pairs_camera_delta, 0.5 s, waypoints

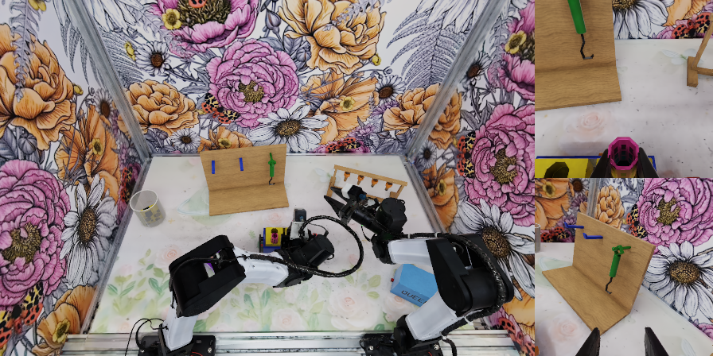R 196 50 856, -75 -50 43, 64 -72 28, 33. L 89 153 885, -1 -49 87, 100 1 2, 19. Camera 880, 0 -65 -76

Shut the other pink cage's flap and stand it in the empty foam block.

R: position x=+0 y=+0 z=+0 rotation rx=-0.1 ry=+0.0 rz=+0.0 grip=+1 | L: position x=-2 y=+12 z=-24 rotation rx=+0.2 ry=-0.6 rz=-0.3 grip=-14
